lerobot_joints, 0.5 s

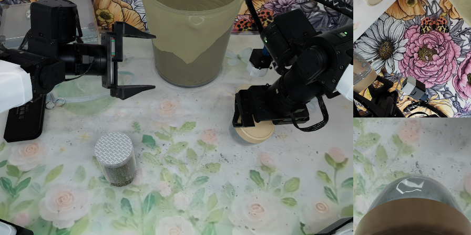R joints 26 76 73 -70 -8 16, 234 -165 203, 20 24 -95, 22 -96 -20, 82. L joints -18 83 59 -4 52 -110, 328 50 270, 26 -92 -28, 70 -2 71, 94. Camera -120 -3 704, 58 -1 -81, 0 -100 1
{"right_j1.pos": 26.3, "right_j2.pos": 76.0, "right_j3.pos": 73.1, "right_j4.pos": -70.4, "right_j5.pos": -7.9, "right_j6.pos": 15.6, "right_grip.pos": 87, "left_j1.pos": -18.5, "left_j2.pos": 82.7, "left_j3.pos": 59.4, "left_j4.pos": -3.9, "left_j5.pos": 52.1, "left_j6.pos": -110.4, "left_grip.pos": 99}

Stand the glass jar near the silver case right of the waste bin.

{"right_j1.pos": 20.0, "right_j2.pos": 76.9, "right_j3.pos": 67.3, "right_j4.pos": -74.1, "right_j5.pos": -4.1, "right_j6.pos": 4.8, "right_grip.pos": 65, "left_j1.pos": -9.3, "left_j2.pos": 77.4, "left_j3.pos": 60.2, "left_j4.pos": -18.6, "left_j5.pos": 61.2, "left_j6.pos": -100.5, "left_grip.pos": 100}
